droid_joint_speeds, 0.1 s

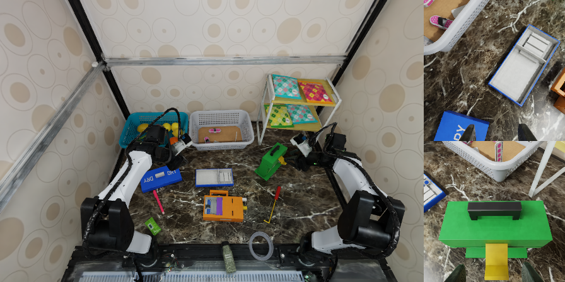R joints -16 84 62 -37 -44 -50, 362 -290 179, 54 56 -62, 72 -70 0, 51. L joints -7 83 69 -47 28 40, 341 186 189, 37 -51 -78, -81 -59 1, 37. Camera -122 65 875, 64 0 -77, 0 -100 0

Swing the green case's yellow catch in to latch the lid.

[0.03, 0.07, -0.13, 0.26, 0.02, 0.06, 0.66, 0.00, 0.00, 0.00, 0.00, 0.00, 0.00, 0.60]
